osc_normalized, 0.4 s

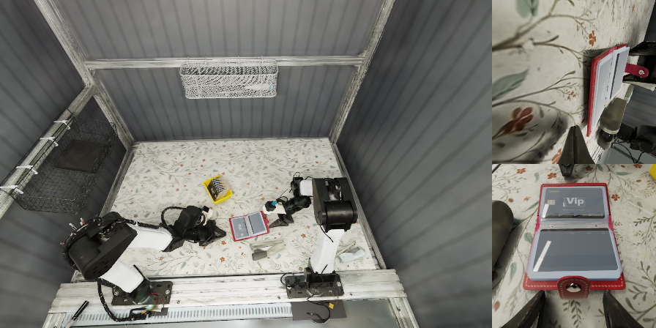R 256 -174 13, -16 75 -64, 98 21 0, 54. L 199 25 17, 16 -78 -60, 13 -59 80, 0. Camera -137 -67 886, 63 -1 -78, -4 -100 -1

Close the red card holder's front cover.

[-0.007, 0.047, 0.150, 0.001, -0.005, 0.014, -0.15, 0.008, -0.031, -0.021, 0.003, 0.003, 0.022, 1.00]
